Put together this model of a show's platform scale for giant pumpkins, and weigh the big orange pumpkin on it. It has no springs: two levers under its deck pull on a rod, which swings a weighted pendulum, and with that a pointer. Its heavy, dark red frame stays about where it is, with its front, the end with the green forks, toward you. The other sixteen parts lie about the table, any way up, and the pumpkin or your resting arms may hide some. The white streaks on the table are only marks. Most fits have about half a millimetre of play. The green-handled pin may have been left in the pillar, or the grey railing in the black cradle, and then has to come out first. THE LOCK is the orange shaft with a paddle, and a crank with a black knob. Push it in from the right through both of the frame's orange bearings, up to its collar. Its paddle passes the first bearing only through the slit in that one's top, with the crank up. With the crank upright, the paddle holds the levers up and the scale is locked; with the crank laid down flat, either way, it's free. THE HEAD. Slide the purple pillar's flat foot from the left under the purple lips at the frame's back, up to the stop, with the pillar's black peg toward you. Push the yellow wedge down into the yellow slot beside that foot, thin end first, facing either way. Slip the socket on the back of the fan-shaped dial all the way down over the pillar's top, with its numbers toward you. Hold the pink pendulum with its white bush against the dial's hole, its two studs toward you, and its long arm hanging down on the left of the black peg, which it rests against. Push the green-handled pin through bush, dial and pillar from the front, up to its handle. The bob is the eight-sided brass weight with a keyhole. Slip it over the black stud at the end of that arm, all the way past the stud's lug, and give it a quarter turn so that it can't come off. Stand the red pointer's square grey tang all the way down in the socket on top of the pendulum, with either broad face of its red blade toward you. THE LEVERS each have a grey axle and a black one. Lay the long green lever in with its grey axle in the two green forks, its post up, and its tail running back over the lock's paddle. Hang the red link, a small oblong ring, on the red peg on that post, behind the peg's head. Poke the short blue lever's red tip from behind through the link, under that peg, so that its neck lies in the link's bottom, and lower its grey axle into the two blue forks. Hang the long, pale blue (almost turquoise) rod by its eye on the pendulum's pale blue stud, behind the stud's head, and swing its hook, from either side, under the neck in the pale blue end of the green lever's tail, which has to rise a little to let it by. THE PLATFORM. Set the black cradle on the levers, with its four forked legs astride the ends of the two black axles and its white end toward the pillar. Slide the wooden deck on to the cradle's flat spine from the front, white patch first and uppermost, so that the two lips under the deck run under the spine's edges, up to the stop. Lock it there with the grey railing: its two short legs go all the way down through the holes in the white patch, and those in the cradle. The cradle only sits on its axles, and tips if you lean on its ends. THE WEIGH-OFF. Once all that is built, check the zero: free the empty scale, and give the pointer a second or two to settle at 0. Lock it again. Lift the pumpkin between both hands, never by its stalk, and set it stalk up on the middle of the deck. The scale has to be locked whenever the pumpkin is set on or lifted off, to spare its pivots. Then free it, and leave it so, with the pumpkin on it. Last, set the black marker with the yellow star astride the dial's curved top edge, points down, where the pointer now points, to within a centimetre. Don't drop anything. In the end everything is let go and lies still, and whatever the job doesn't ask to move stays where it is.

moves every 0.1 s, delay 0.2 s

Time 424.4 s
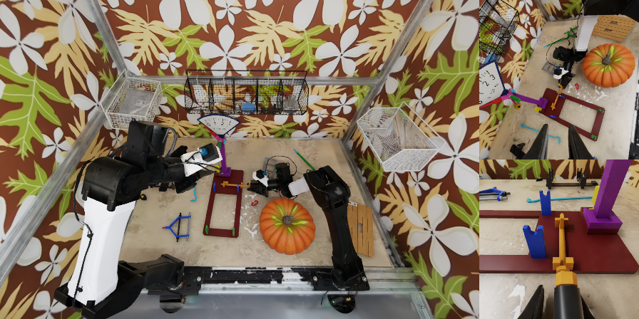C551 R512718379405531506507499600026 L481613330561563548531536412020

R508498502
R507498501
R504497500
R500497498
R498497497
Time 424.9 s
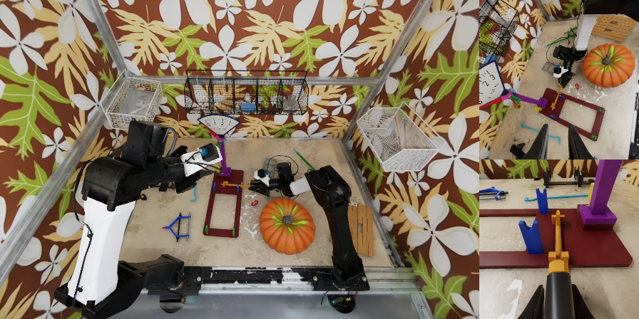C551 R514718380405531507508501600026 L481613330561563548531536412020

R498497499
R499497499
R499498500
R499498500
R500498501
